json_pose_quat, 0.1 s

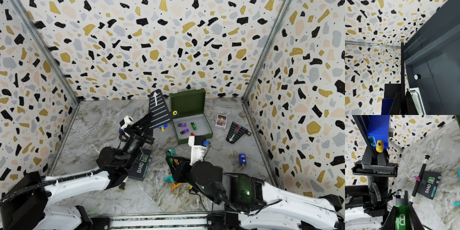R 144 -57 340, 68 65 -33, 24 -63 -74, 17. L 280 13 400, 71 -50 49, -21 52 83, 5. Camera -119 -55 884, 64 -2 -77, -3 -100 0
{"right": {"position": [0.144, -0.057, 0.340], "rotation": [0.429, -0.812, 0.056, -0.391], "gripper": 0.017}, "left": {"position": [0.280, 0.013, 0.400], "rotation": [0.819, 0.406, 0.296, 0.276], "gripper": 0.005}}

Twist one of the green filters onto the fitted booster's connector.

{"right": {"position": [0.150, -0.047, 0.378], "rotation": [0.486, -0.781, 0.074, -0.384], "gripper": 0.003}, "left": {"rotation": [0.819, 0.405, 0.297, 0.277], "gripper": 0.000}}
